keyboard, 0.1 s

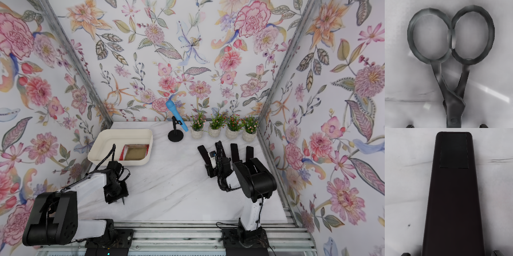R 112 857 492, -34 55 76, 91 0 41, 62. L -381 857 291, -2 100 -2, 88 2 48, 51. Camera 870, 0 73 68, 100 0 0

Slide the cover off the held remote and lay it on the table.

R> x1 L> x1
